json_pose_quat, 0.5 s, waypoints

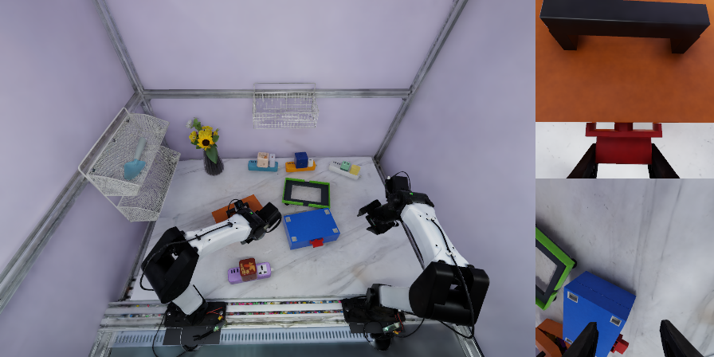R 268 -313 142, 29 18 -94, -81 -48 -34, 55. L 272 132 85, 46 21 -86, 47 -88 3, 40. Camera -128 63 874, 64 -1 -77, -2 -100 0
{"right": {"position": [0.268, -0.313, 0.142], "rotation": [0.151, -0.855, 0.489, -0.084], "gripper": 0.055}, "left": {"position": [0.272, 0.132, 0.085], "rotation": [0.048, -0.936, -0.235, -0.258], "gripper": 0.040}}

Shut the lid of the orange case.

{"right": {"gripper": 0.056}, "left": {"position": [0.269, 0.132, 0.058], "rotation": [0.063, -0.938, -0.236, -0.248], "gripper": 0.039}}
